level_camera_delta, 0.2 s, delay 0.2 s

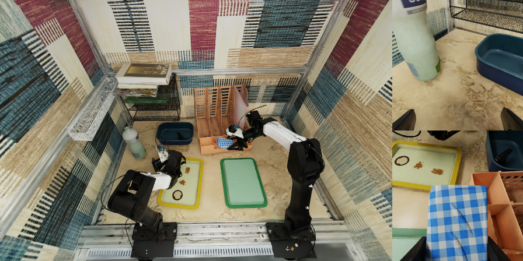R 157 729 549, -82 58 -2, -3 -1 100, 59. L -218 782 512, -53 34 78, 83 2 56, 91. Camera 882, -2 75 67, 100 3 0

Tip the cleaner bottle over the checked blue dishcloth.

R426489482499494521459 L453463509517477514501
